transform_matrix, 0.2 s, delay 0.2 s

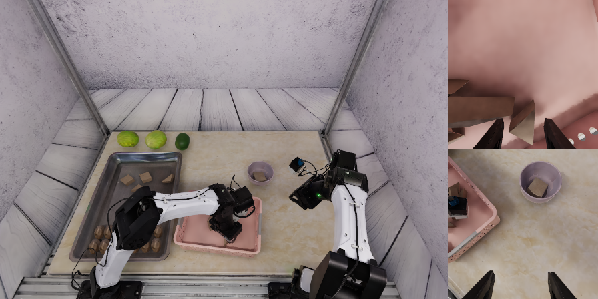R 266 -312 190, 43 37 -82, 64 -77 -1, 55. L 185 -74 26, -9 -9 -99, -66 -74 12, 40. Camera -166 -79 887, 67 2 -74, 1 -100 -2
right matrix: 0.634 0.641 0.433 0.266 0.525 -0.768 0.368 -0.312 0.568 -0.006 -0.823 0.190; gripper: 0.055
left matrix: 0.750 -0.656 -0.087 0.185 -0.662 -0.744 -0.088 -0.074 -0.007 0.124 -0.992 0.026; gripper: 0.040

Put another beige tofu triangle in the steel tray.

right matrix: 0.634 0.640 0.434 0.266 0.524 -0.768 0.367 -0.312 0.568 -0.006 -0.823 0.191
left matrix: 0.747 -0.659 -0.090 0.183 -0.665 -0.742 -0.088 -0.073 -0.009 0.126 -0.992 0.022; gripper: 0.041
